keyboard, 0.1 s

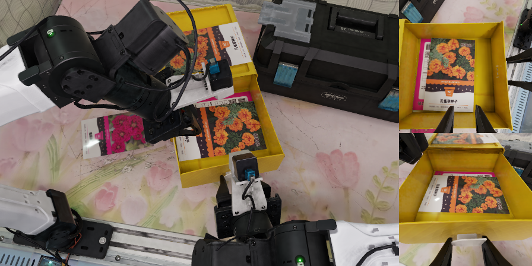R 65 554 206, -17 44 88, 98 -2 20, 38. L -9 480 278, 56 82 12, 20 0 -98, 27. Camera 744, 1 88 48, 100 -1 0

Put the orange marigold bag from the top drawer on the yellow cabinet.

R> x10
